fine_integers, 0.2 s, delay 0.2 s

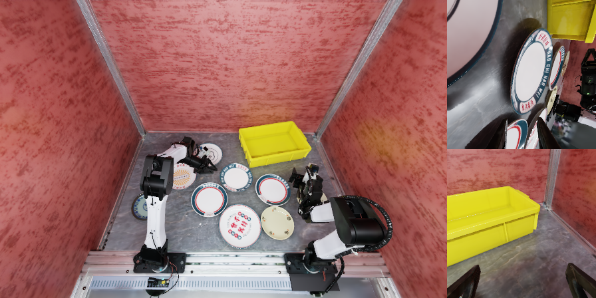R 373 -347 114, 95 -24 -21, -25 -97 -2, 91. L 412 105 62, -8 -82 -57, -5 -57 82, 32. Camera -121 59 889, 64 -1 -77, 0 -100 1
37295,-34749,11404,23131,-3094,18819,9092,41216,10493,6198,21761,-931,-566,3178

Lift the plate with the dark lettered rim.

37503,-33881,11064,23310,-2056,18273,9094,41701,9417,4393,21703,-1001,-236,3128
